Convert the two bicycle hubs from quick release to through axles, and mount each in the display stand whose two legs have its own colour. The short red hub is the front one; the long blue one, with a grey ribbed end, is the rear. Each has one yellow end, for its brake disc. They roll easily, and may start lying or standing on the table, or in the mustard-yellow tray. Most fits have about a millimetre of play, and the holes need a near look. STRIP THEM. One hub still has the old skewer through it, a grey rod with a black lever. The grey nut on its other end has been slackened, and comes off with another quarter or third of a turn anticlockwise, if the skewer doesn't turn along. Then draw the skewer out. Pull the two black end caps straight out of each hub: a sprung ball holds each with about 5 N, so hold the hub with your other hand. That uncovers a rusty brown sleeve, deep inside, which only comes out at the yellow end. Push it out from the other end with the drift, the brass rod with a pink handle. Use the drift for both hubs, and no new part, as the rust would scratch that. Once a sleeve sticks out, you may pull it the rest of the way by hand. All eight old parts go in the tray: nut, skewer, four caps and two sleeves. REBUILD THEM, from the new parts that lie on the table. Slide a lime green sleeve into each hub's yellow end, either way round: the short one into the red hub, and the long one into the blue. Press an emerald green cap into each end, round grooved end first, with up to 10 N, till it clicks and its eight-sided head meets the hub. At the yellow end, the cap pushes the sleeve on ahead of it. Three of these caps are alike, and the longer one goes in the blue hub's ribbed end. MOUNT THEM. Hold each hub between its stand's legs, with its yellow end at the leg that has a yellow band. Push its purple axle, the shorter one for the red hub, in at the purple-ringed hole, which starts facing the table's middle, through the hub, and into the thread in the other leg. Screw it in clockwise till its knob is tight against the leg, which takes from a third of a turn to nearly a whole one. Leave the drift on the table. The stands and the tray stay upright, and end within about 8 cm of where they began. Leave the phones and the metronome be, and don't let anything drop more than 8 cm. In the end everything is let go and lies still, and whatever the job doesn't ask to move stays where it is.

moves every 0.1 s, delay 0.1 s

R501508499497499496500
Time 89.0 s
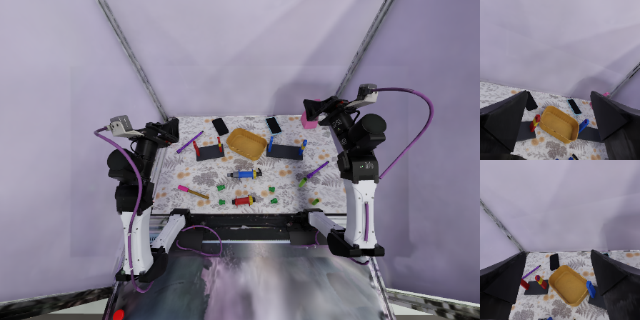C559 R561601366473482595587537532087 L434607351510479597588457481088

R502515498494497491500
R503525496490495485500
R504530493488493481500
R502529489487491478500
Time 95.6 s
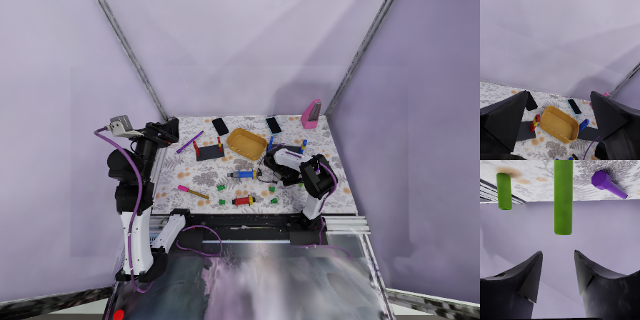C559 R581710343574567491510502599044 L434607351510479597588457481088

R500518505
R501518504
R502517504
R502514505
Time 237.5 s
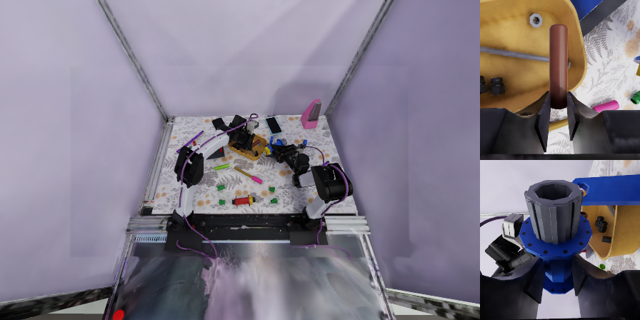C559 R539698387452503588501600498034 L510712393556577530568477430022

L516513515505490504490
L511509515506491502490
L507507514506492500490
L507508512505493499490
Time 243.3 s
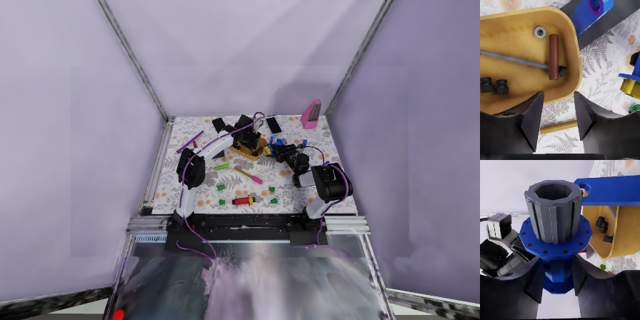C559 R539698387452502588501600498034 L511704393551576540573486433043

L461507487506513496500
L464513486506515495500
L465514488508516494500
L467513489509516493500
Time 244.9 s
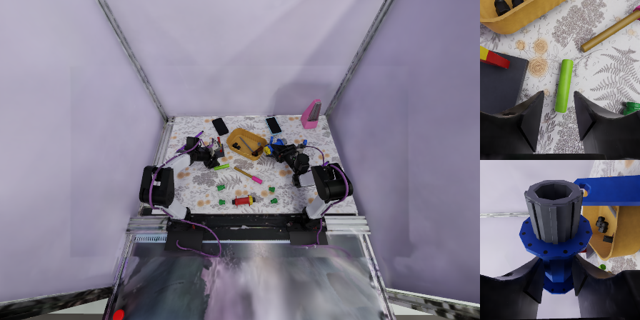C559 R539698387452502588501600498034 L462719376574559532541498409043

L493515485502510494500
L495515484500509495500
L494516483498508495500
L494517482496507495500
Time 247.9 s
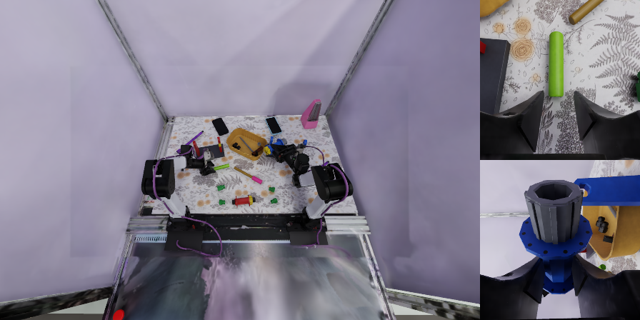C559 R539698387452502588501600498034 L457731371583551523528498404043

L504508505
L505510504
L505508504
L504505504
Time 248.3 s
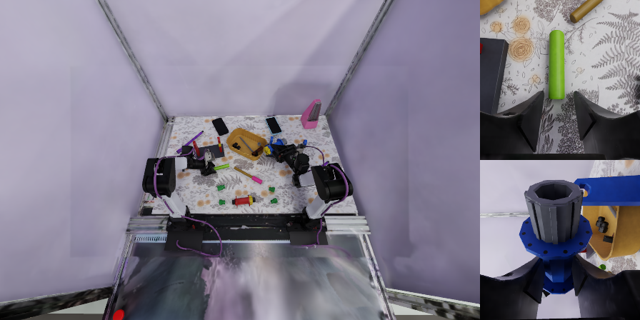C559 R539698387452502588501600498034 L457733371583551523528498404043

L503502504
L502501504
L502502503
L501502502
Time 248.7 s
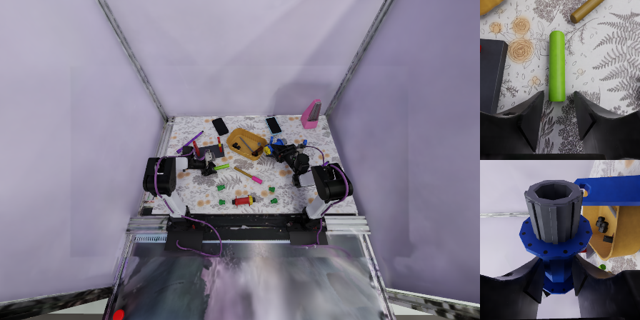C559 R539698387452502588501600498034 L458733371583550523528499404043

L500502502
L498502502
L498501501
hold
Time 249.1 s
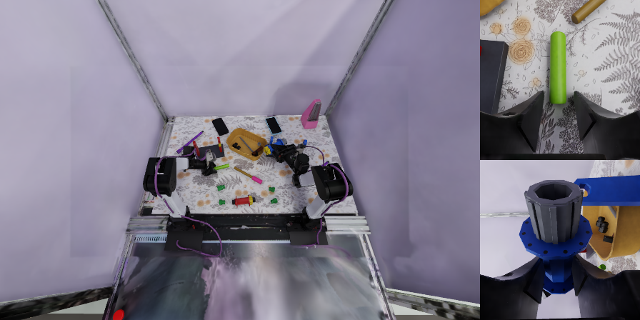C559 R539698387452502588501600498034 L458734372582551524528500404043

hold
hold
L500500500500500500460
L500500500500500500460
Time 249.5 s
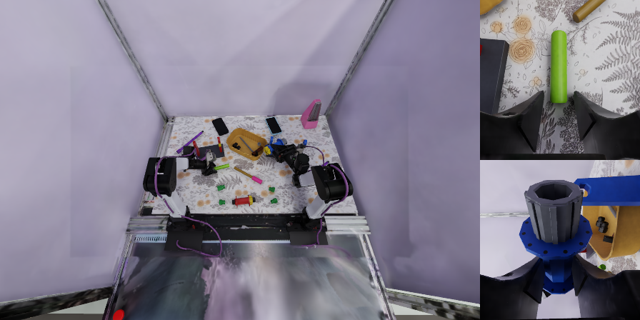C559 R539698387452502588501600498034 L458734372582552524528500404037

L500500500500500500471
L500500500500500500480
L500500500500500500480
L500499500500500500480
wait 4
L500492500
L501483499
L511471497500498499490
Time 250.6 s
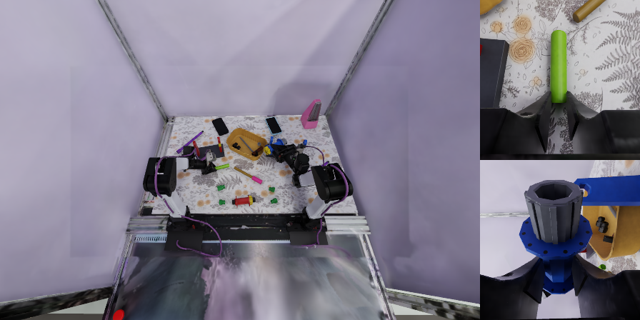C559 R539698387452502588501600498034 L458734372582552524529500404022

L522459495501496499490
L539449494502494499490
L548448490502492499490
L552451491500489499490
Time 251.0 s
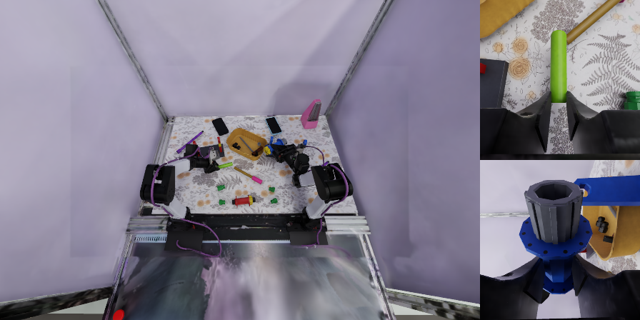C559 R539698387452502588501600498034 L466724369582552525529501404022

L552454494500485499490
L551455497500483498490
L552453501501482498490
L553448507503481497490
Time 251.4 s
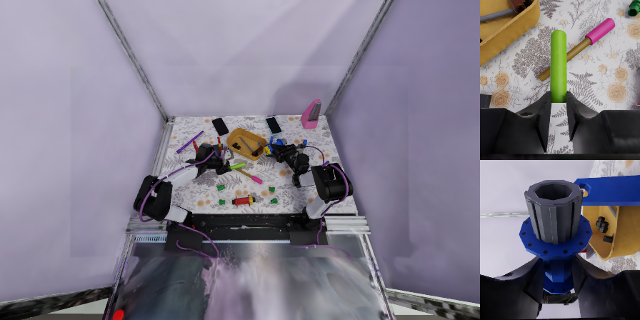C559 R539698387452502588501600498034 L484714361579555527534498406022

L555441513505481496490
L546446517506483496490
L534458518504485496490
L522474519502487498490
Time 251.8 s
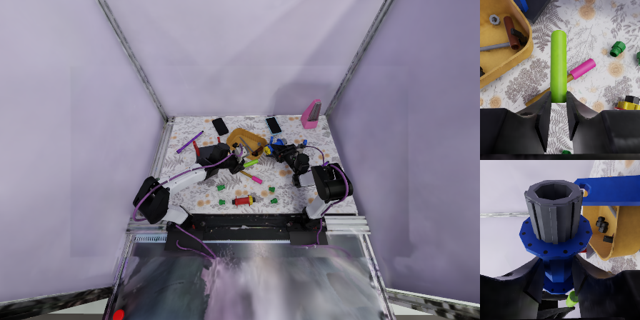C559 R539698387452502588501600498034 L501702359577553536542500409022

L513484517501489499490
L513484516502492498490
L515480515504495497490
L516478517505497496490
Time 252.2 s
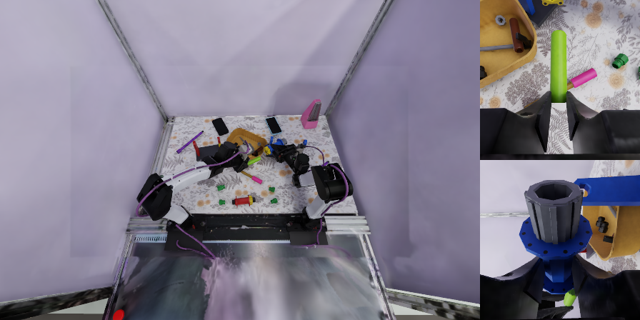C559 R539698387452502588501600498034 L504702361572556541550499413022

L515479517505497496490
L515480516505498496490
L515479515505498496490
L517478515506498496490
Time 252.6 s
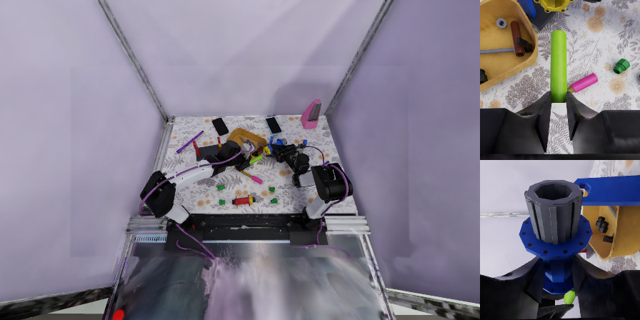C559 R539698387452502588501600498034 L507702363572556541551499414022

L514478514506498495490
L512478513505498495490
L509479512505498495490
L509478513506499495490
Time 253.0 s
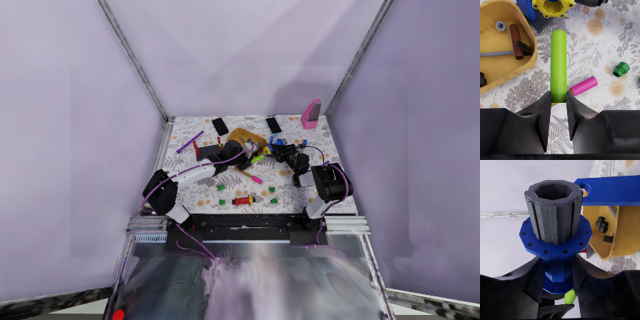C559 R539698387452502588501600498034 L508702364571556541551499414022

L509478512506499495490
L509478512506499495490
L508480511506499496490
L506485509504499497490
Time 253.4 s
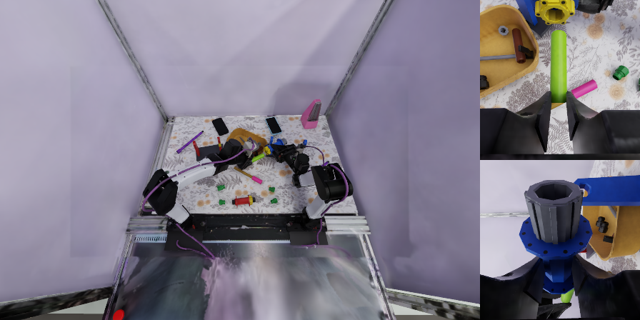C559 R539698387452502588501600498034 L510699365572555543551499414022

L503492506503499498490
L501497503
hold
hold
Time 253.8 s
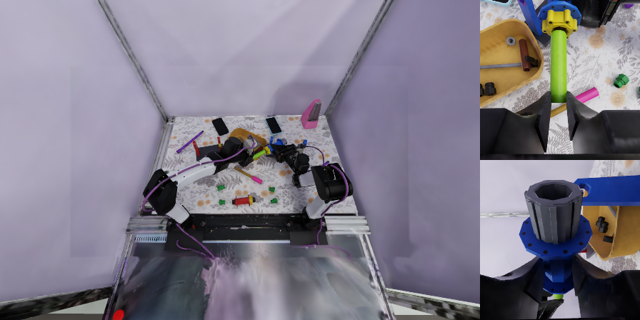C559 R539698387452502588501600498034 L511696367573551545552501415022

L499502499
L499502499
L499502499
L499502499
L499502499
L499502499
L499502499
L499502499
L499502499
L499502499
L499502499
L499502499
L499502499
L499502499
L502502500
L505502501
L506502502
L506501502
L505498502
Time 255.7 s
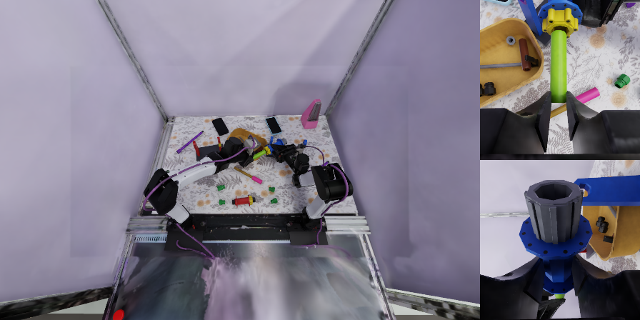C559 R539698387452502588501600498034 L511697368573552545552501415022

L505494502
L505493502
L505493502
L504493502
L504493502
L503494502
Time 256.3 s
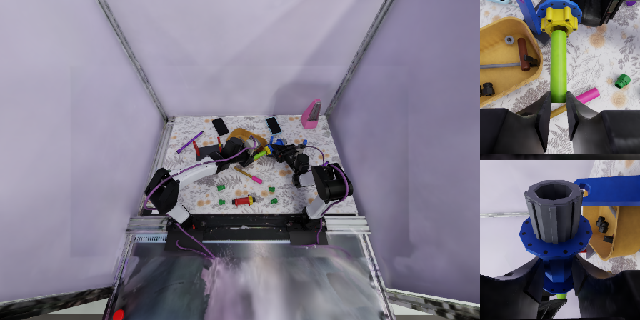C559 R539698387452502588501600498034 L512698368573552545552501415022

L502496501
L501497501
hold
hold
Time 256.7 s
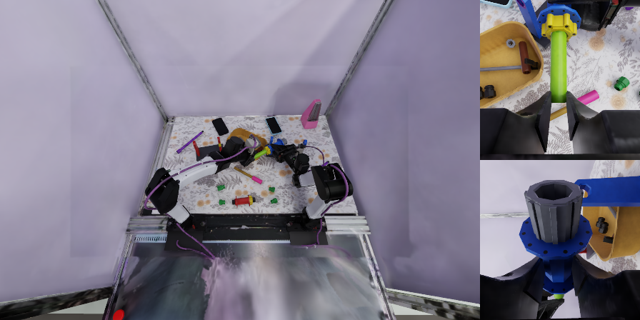C559 R539698387452502588501600498034 L512696368573551545552501415022

hold
L501500501
L503500501
L503500501
L502500501
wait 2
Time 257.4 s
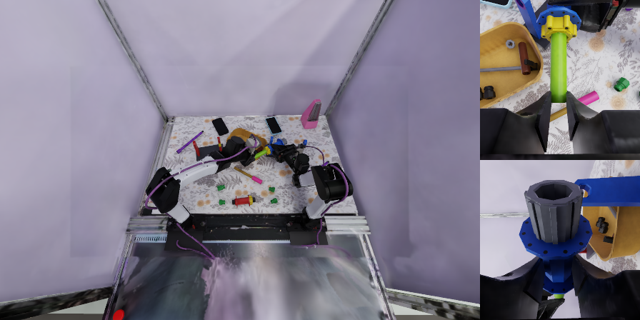C559 R539698387452502588501600498034 L513696368573551545552501415022

hold
L502500501
L504501502
L506501503
L507500504
L508500505
R498500499 L509500505
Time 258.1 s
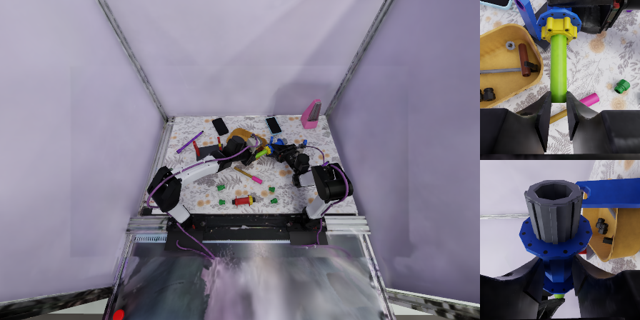C559 R539698387453502588501600498034 L514697369573552545552501415022

R497500498 L509500504
R496500498 L509500504
R496500498 L508500504
R497500498 L508500504
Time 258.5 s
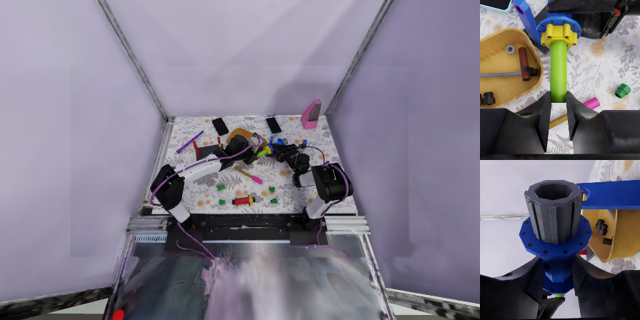C559 R540698387454502589501600498034 L517697371573552545552501415022

R497500498 L508500504
R497500499 L509500505
R498500499 L508500505
L508499505
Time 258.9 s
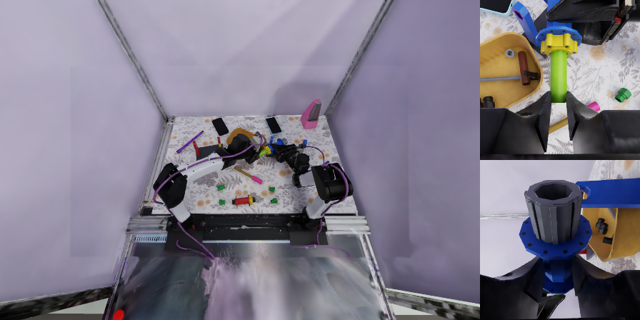C559 R539698387453502588501600498034 L519697372573552545552501415022

L508499504
L507499504
L508499505
L508499505
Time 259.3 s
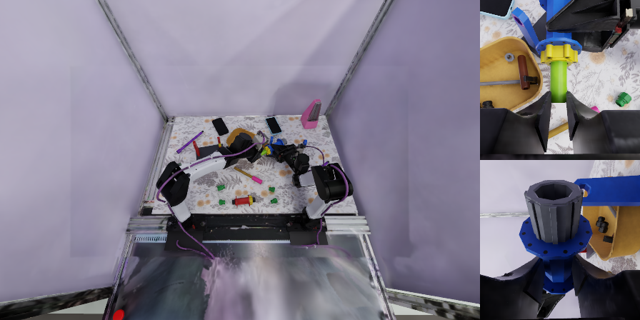C559 R539698387452502588501600498034 L521697373573552545552501415022

L508499505
L507499505
L507499505
L507499505
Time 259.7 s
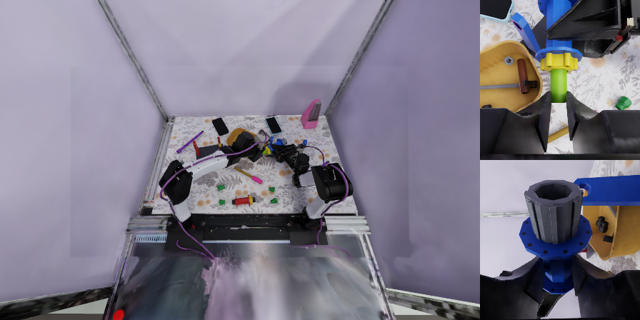C559 R539698387452502588501600498034 L524697375573552545552501415022

L508499505
L508499505
L508499505
L507499505
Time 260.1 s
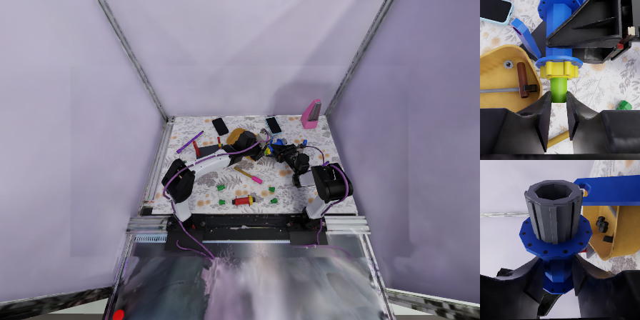C559 R539698387452502588501600498034 L526697376573552545552501415022

L507499505
L505499503
L503499502
hold
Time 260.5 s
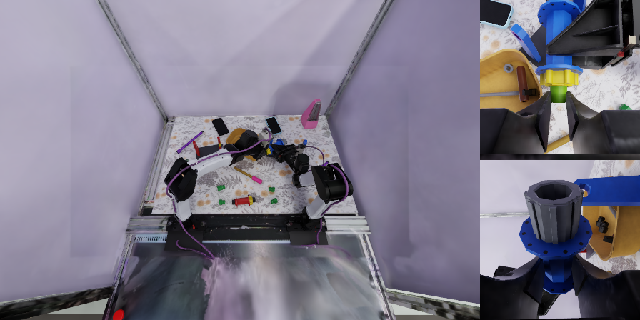C559 R539698387452502588501600498034 L528697377573552545552501415022

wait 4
L501499501500501500516
L501499501500501500516
L500499501500501500515
L498503499
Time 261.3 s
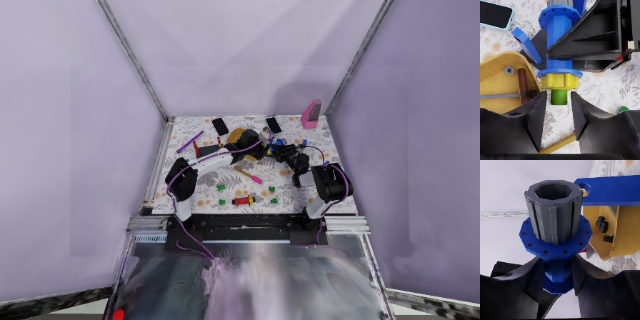C559 R539698387452502588501600498034 L529695378573551545552501415036

L488506494
L480506489
L469508480499501501513
L459506472499503501513
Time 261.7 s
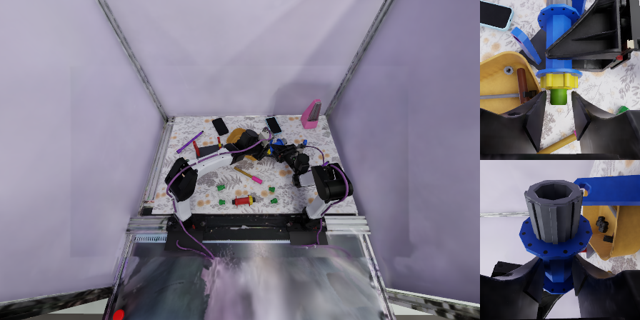C559 R539698387452502588501600498034 L527697377573552545552501414038

L456500469501505500510
L458496470502508499500
L463500469502509500500
L464508467501511502500
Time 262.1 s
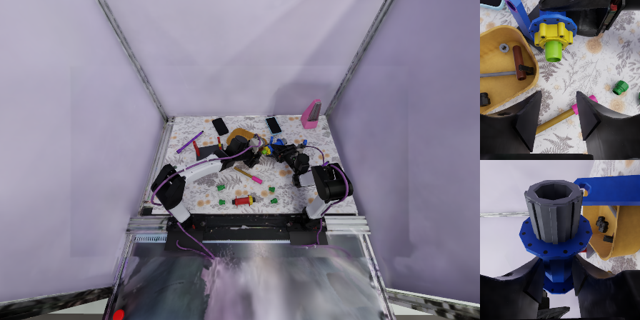C559 R539698387452502588501600498034 L516698368574553542549500413050

L463514465500512503500
L463516464499512503500
L461517462499512504500
L461518460498513504500
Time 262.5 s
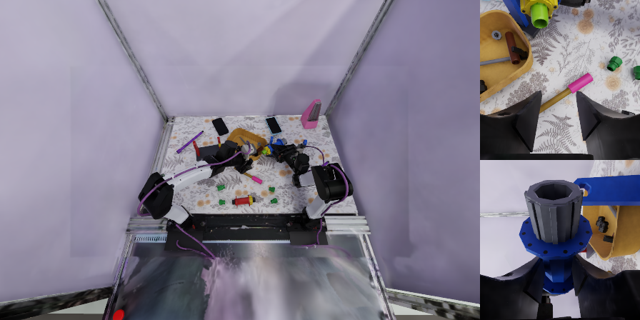C559 R539698387452502588501600498034 L507700360577553536541502409050

L461521459497513505500
L460524458497513505500
L460527456496513506500
L460528455495513506500
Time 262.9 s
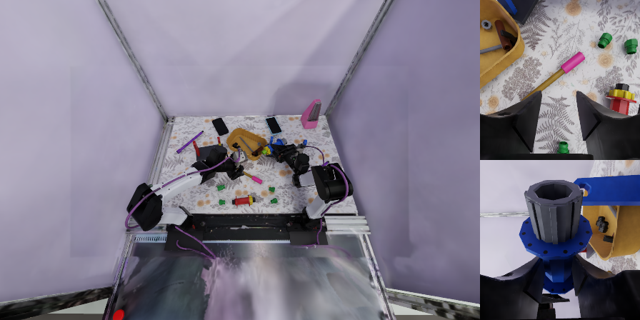C559 R539698387452502588501600498034 L497701351580553529532504405050

L460529455495514506500
L460530454495514506500
L460532453494514507500
L461533451493514507500
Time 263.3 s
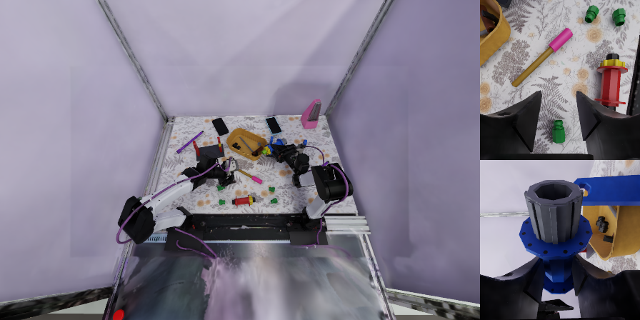C559 R539698387452502588501600498034 L487705343581555522523505403050

L461534451493515506500
L462536451492514506500
L464537451492514506500
L469536453492513505500
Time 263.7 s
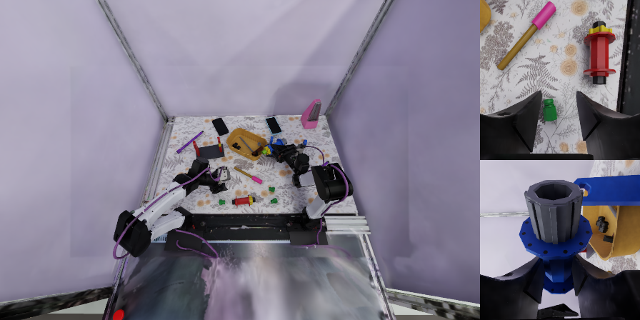C559 R539698387452502588501600498034 L477710334580558515514507401050

L473534457492512504500
L477531461491511503500
L481527464491510503500
L487523468491508502500
